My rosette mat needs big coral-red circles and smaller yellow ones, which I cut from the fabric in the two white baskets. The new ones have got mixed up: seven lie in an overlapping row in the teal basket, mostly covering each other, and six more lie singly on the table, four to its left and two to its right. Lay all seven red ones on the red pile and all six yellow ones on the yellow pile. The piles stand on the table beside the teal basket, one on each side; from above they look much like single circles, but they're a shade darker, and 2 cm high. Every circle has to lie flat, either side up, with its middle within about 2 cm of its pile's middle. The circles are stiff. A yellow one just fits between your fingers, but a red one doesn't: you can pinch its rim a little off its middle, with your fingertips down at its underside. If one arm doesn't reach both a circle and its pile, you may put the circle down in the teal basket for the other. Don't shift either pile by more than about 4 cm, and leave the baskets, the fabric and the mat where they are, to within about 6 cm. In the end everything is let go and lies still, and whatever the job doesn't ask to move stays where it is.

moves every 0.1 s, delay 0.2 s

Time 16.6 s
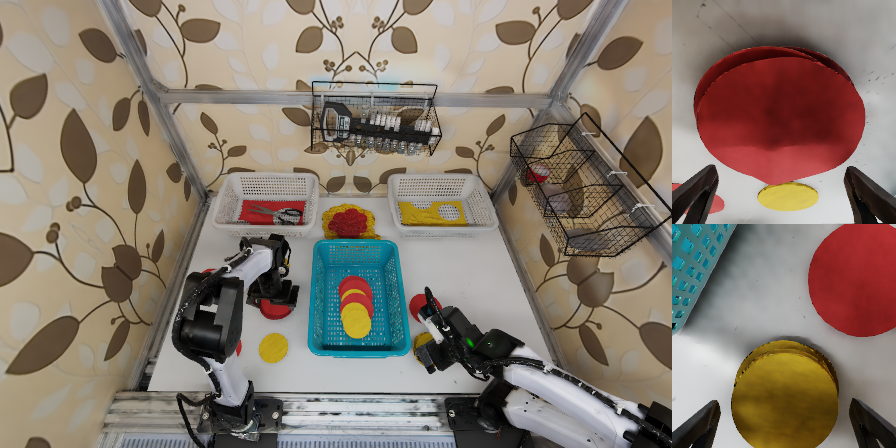C552 R567715318482592535587498550092 L457716345501599486600498495092

R500489500 L500493500
R500480500 L500488500
R499473501 L500483501
R500463502 L499479501
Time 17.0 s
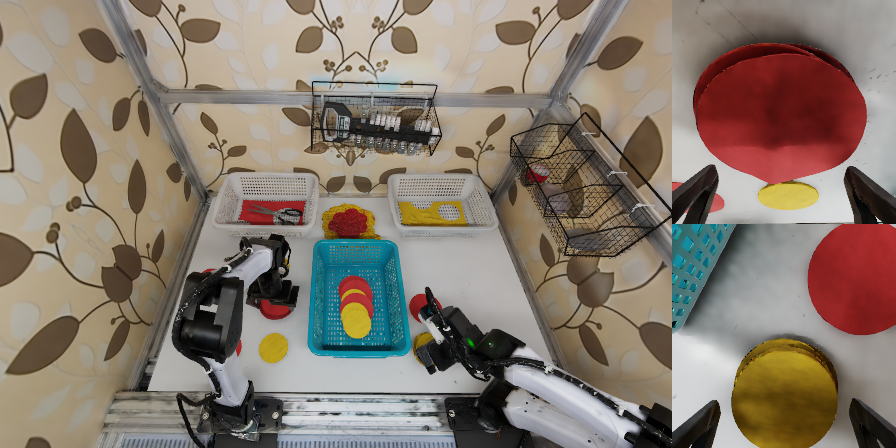C552 R567715318482592535587498550092 L457716345501599485600498495092

R503457501 L497478500502499500500
R506454499 L496477497
R506468497497499498500 L497481498
R496474495496499496500 L491483492503498500500
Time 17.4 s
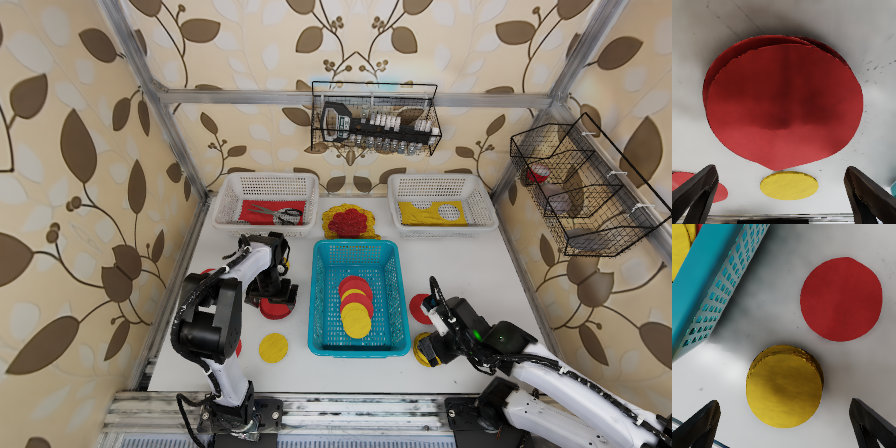C552 R566703320480591537587499549092 L456713344501599484600499496092

R486476495494499496500 L485486485503497500500
R478470499495500496500 L479487479503496500500
R470475502495504496500 L477490474502496500500
R466484502494507495500 L478492474502496500500
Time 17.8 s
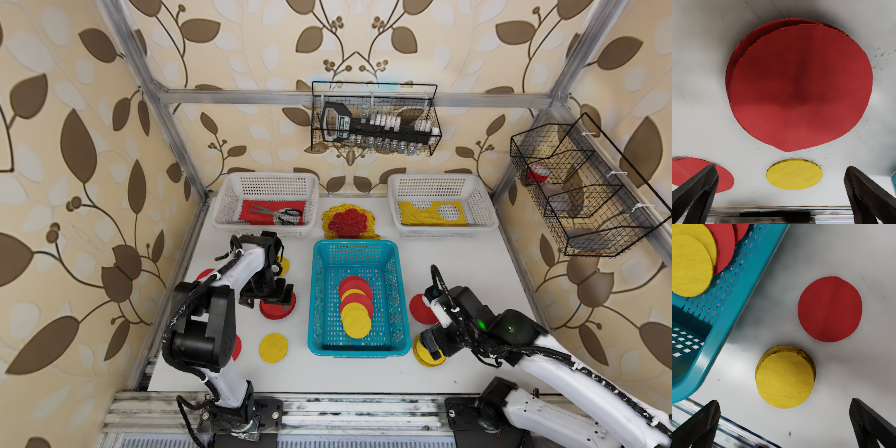C552 R565694321481591537587498549092 L454710343501599486600498498092

R463490502493509494500 L479493474502495500500
R476494502495509496500 L486494482502497500500
R475496503495510496500 L486495482502497500500
R472498502495510495500 L485496480502497500500
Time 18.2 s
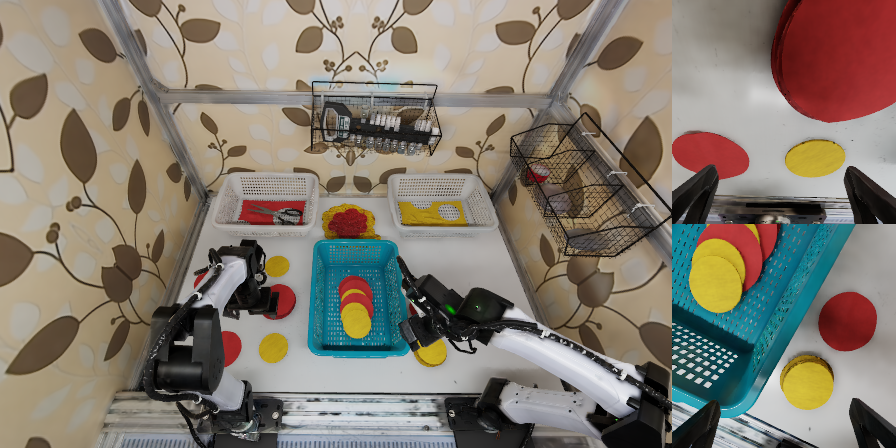C552 R551688323487594530588497548092 L445707334502599488600498506092

R461500504493510494500 L480496475502495500500
R472501502495508495500 L486495483503497501500
R476506502495508495500 L486496483503497501500
R474509502495508495500 L486498480502497500500
